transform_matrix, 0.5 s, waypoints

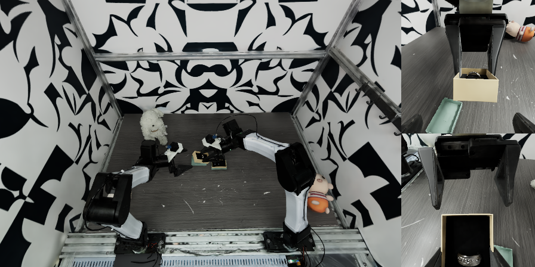R 335 42 142, -21 89 -41, 98 22 -3, 46. L 324 119 143, 27 -93 -24, -96 -28 1, 89. Camera -124 65 886, 63 -1 -78, -1 -100 0
right matrix: -0.059 0.976 -0.212 0.335 0.411 0.217 0.885 0.042 0.910 -0.035 -0.414 0.142; gripper: 0.046
left matrix: 0.076 -0.960 0.269 0.324 -0.224 -0.280 -0.934 0.119 0.972 0.011 -0.236 0.143; gripper: 0.089

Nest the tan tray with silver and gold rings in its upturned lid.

right matrix: -0.120 0.993 -0.002 0.372 0.736 0.090 0.671 0.047 0.667 0.079 -0.741 0.105; gripper: 0.044
left matrix: 0.078 -0.969 0.236 0.338 -0.213 -0.248 -0.945 0.155 0.974 0.023 -0.226 0.182; gripper: 0.090
